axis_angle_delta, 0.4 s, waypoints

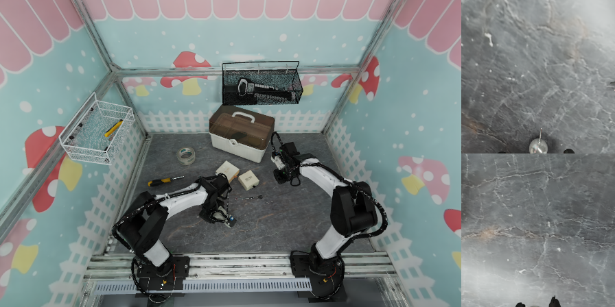R 359 -205 82, 27 11 -96, 36 -93 0, 12. L 185 106 33, -9 -12 -99, -83 56 1, 33. Camera -124 46 887, 62 -1 -78, -1 -100 1

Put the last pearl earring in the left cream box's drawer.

right position: 0.0 -0.1 0.0; rotation: -0.61 -0.79 0.02 0.3; gripper: 0.9
left position: 0.0 0.2 -1.8; rotation: -0.09 0.40 -0.91 0.9; gripper: 3.4
